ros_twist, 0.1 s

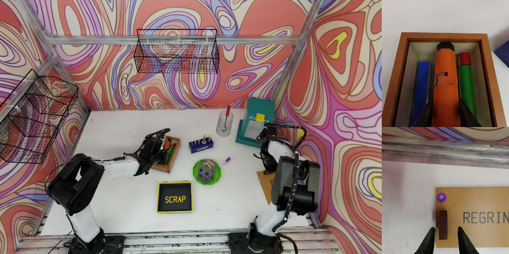R 290 -443 63, 3 -41 -91, -100 -7 0, 30. L 392 78 56, 68 -22 -70, -30 -95 1, 28. Camera -124 -49 874, 64 -2 -77, -3 -100 0

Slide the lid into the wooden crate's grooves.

right_twist: {linear: {x: 0.000, y: 0.000, z: 0.000}, angular: {x: 0.02, y: -0.01, z: 0.00}}
right_gripper: {position: 0.030}
left_twist: {linear: {x: 0.002, y: 0.005, z: 0.004}, angular: {x: 0.00, y: 0.00, z: 0.00}}
left_gripper: {position: 0.000}
